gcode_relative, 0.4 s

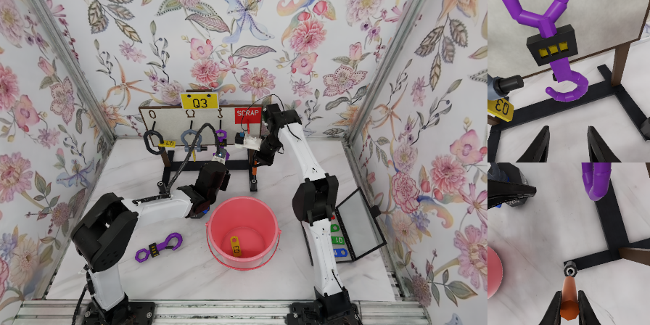R 462 -102 171, 8 42 -90, 97 -24 -3, 17. L 445 35 164, 91 -8 -40, -18 -96 -22, 40. Camera -130 -55 880, 64 0 -77, 0 -100 1

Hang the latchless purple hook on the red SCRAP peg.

T1 G91 G1 X0.0 Y0.0 Z0.0 A0.0 B0.0 C0.0 S0.0
T2 G91 G1 X2.8 Y-8.2 Z2.3 A-4.2 B-3.4 C5.3 S40.2
